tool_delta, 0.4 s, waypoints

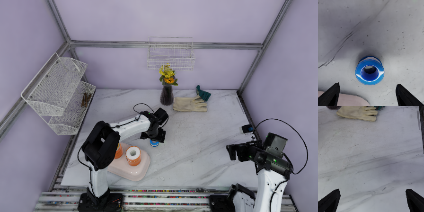R 373 690 342, -11 71 69, 99 0 16, 95. L -27 815 452, 3 98 19, 98 1 -21, 79. Camera 880, 0 76 65, 100 0 0

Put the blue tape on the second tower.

R500500500500500500501 L497503546500500500499
